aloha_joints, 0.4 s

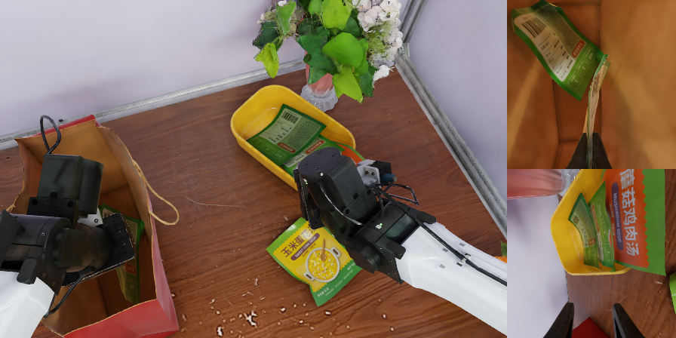R joints 23 92 60 -11 18 104, 422 -182 143, 74 -2 -67, -67 -2 -74, 39. L joints -22 108 100 -67 -2 -27, 388 150 161, 24 -6 -97, 7 -99 8, 5. Camera 154 -3 774, 44 -14 -89, -31 -95 -1
[-0.392, 1.889, 1.747, -1.166, -0.032, -0.468, 0.05, 0.393, 1.599, 1.043, -0.198, 0.318, 1.820, 0.42]

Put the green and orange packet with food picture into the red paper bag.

[-0.395, 1.925, 1.712, -1.228, -0.029, -0.459, 0.00, 0.379, 1.660, 1.043, -0.163, 0.339, 1.803, 0.43]
